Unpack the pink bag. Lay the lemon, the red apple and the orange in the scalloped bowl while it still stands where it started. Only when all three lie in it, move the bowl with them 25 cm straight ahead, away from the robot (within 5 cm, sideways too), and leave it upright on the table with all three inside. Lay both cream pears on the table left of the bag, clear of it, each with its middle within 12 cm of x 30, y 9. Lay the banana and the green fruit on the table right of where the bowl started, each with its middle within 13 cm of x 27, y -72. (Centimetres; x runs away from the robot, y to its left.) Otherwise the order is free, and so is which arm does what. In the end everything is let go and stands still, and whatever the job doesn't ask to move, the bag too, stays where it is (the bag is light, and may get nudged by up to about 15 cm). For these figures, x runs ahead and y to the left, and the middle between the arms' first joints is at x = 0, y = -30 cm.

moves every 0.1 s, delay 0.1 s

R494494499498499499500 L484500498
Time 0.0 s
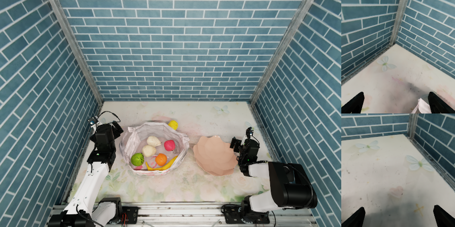C549 R605704375531540586595493469095 L417667371463536585583472548094

R488489498497498498500 L469500496
R470480495493495496500 L455500494
R456472494490493493500 L454499495500503501500
R443471490485490490500 L475498500501506502500
R440476485479489488500 L493496505502508502500
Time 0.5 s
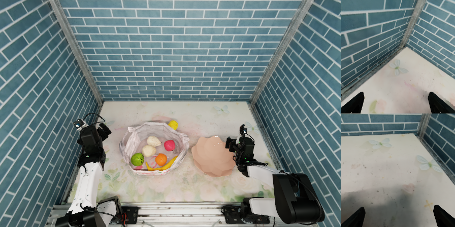C549 R592698374523545586597488480095 L400668367457539581578471555094

R438481480475486485500 L506492508503508502500
R437483477472483483500 L506491507503506503500
R435484474471479483500 L504492506503504503500
R435486474470475482500 L502491505503503503500
R435489473470470482500 L501493504503502502500
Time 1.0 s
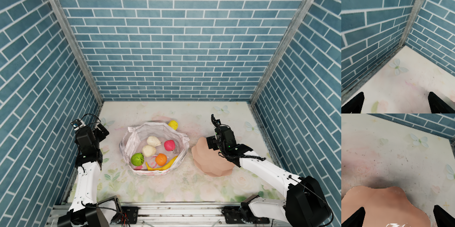C549 R560687370507565576595472515095 L400668368461539584581471551094

R435490472471466484500 L500495503
R433488471474462487500 L500497502
R432487471476459490500
R429486470478456493500
R427485471480454496500
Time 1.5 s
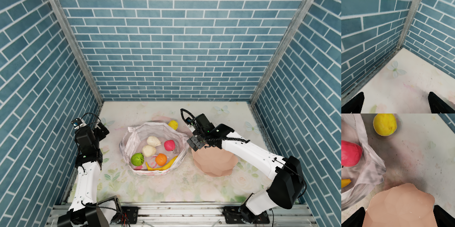C549 R531681364489585552572470563095 L401667369462536585583471549094

R424490470483452499500
R422495469485451502500
R420507468488451505500
R418515469490452508500
R421527470493455511500
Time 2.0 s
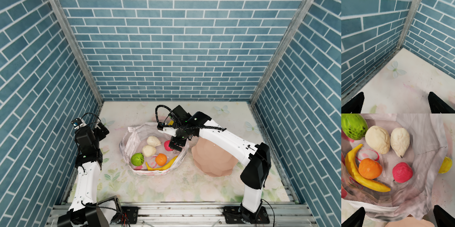C549 R500679357466591523525485596095 L401667369462536585583471549094

R422534473495457514500
R426539477498462516500
R427539482500466518500
R437530486501474518500
R446521490502480516500
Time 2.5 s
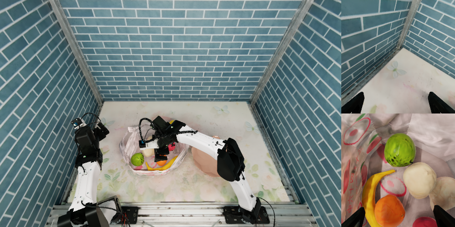C549 R475700348453588496480494598095 L401667369462536585583471549094

R463503494503487514500
R475492497502492511500
R485491496500495507500
R490493496500496505500
R491494496499497504500
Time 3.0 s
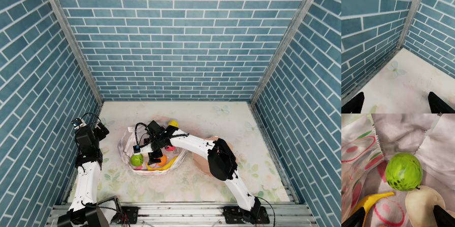C549 R466704347445583491469490594095 L401667369462536585583471549094

R492495496499497503500
R493495497499498503500
R495497497
R498499497
hold
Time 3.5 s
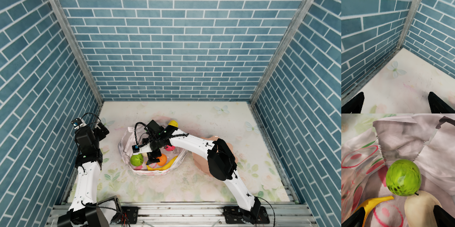C549 R464703346443581489467489594095 L401667369462536585583471549094

hold
hold
hold
R489508503501500499495
R477516504500500499495
R470527503
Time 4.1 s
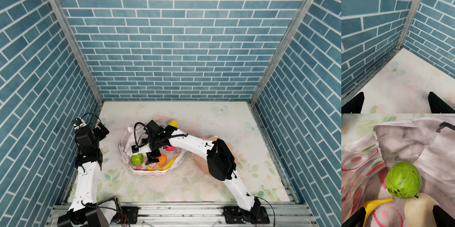C549 R462703347442580489466488593092 L401667369462536585583471549094

R473537498499501497500
R482535496498502496500
R485527499500503498500
R492513503501504499500
R499508504501504498500
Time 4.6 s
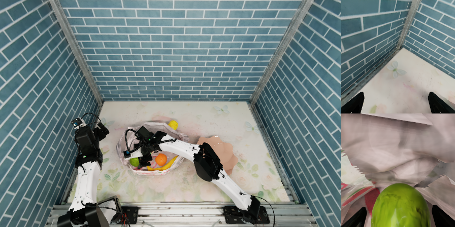C549 R451714345442580487464488592090 L401667369462536585583471549094

R502506505500504497500
R503506504500504497500
R503505504500504497494
R504505503500503497494
R504505503500503497488
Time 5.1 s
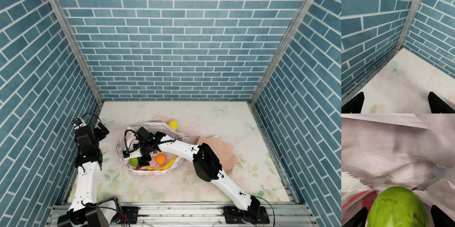C549 R450715346441580488465488593086 L401667369462536585583471549094

R504504502500502497488
R503504501499501498488
R503504500499501498488
R510494495499500498488
R517485491499500498488
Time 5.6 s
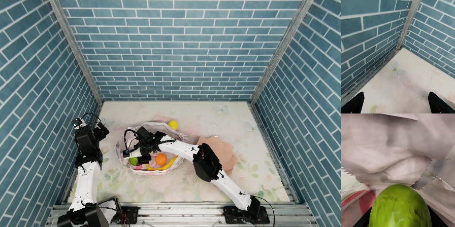C549 R450715347442581490467487593066 L401667369462536585583471549094

R533466483498504496488 L515501498494502503500
R547447477496509493488 L529502497488504505500
R560433476496515492494 L548502495478510510500
R564422479497520493494 L555498492471513515500
R573426482498524494494 L553500487465517518500
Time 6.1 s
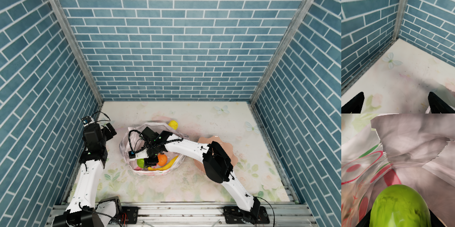C549 R465707340451586491475496597063 L413668370469546583588480544094

R579436486499527493504 L549510483460518519500
R588457492498531491500 L543521480456521519500
R592472497498534490500 L543524478455524519500
R596483503499538489500 L541523476457528517500
R597488505500540490500 L541522475458531515500
